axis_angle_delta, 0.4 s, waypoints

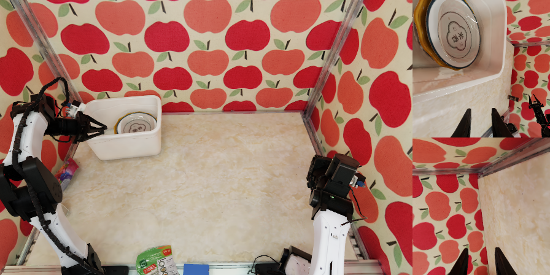R 288 -413 220, 86 -22 -46, -45 11 -89, 32. L 428 322 239, 42 -70 -58, 10 -60 79, 25. Camera -140 -54 858, 64 0 -76, -1 -100 -1

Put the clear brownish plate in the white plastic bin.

right position: 0.0 0.0 0.0; rotation: 0.35 0.90 0.26 0.1; gripper: 3.3
left position: -1.4 -0.3 1.2; rotation: -0.52 -0.75 -0.42 0.6; gripper: 2.6
